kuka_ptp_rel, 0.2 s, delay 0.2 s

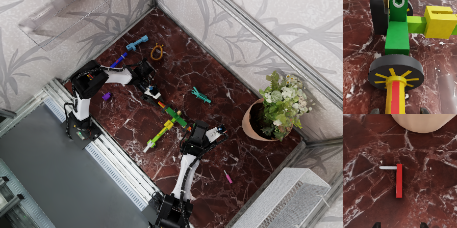R joints 25 98 64 -24 29 31, 404 -204 100, 62 -24 -75, -27 -96 8, 34. L joints -6 119 60 -13 65 67, 348 112 33, 2 -92 -40, -100 -5 5, 36. Camera 179 -152 1166, 15 15 -98, 71 -70 0

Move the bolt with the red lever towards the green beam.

R: PTP_REL {A1 -1.58, A2 1.60, A3 1.97, A4 -1.28, A5 -1.85, A6 -0.06}
R: GRIP(34.4)
L: PTP_REL {A1 0.13, A2 -0.14, A3 -0.09, A4 -0.24, A5 0.05, A6 0.20}
L: GRIP(36.8)
